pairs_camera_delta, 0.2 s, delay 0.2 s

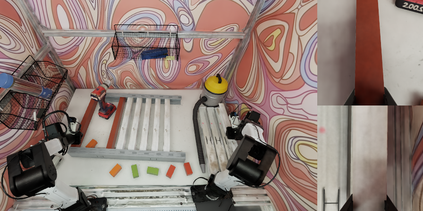R 416 166 895, 1 25 97, 100 0 -1, 35. L -474 175 918, 2 -4 100, 100 4 -2, 30. Camera 872, 1 -63 -77

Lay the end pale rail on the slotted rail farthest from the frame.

R: position x=-4 y=+15 z=+6 rotation rx=-1.8 ry=+0.0 rz=+0.7 grip=+17 | L: position x=+2 y=+16 z=+7 rotation rx=-2.8 ry=+0.6 rz=-1.2 grip=-30
